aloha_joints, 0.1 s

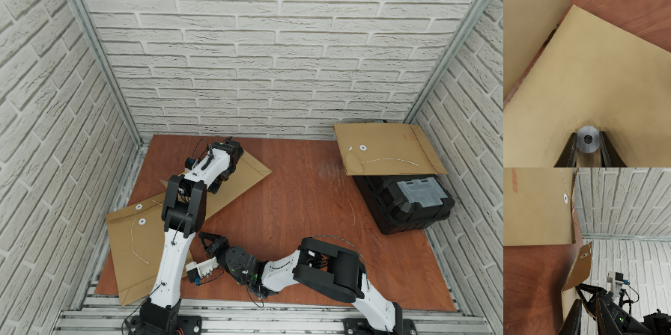R joints 73 130 64 59 24 -88, 241 217 90, 67 74 -11, 7 9 99, 16. L joints -18 139 120 -73 -34 -91, 465 246 48, 14 53 -83, 95 -30 -3, 23. Camera -120 70 889, 63 0 -78, 1 -100 1
[-0.322, 2.429, 2.086, -1.276, -0.585, -1.592, 0.24, 1.267, 2.266, 1.122, 1.027, 0.414, -1.530, 0.17]

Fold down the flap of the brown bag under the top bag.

[-0.333, 2.410, 2.109, -1.288, -0.599, -1.596, 0.00, 1.267, 2.266, 1.122, 1.027, 0.414, -1.530, 0.16]
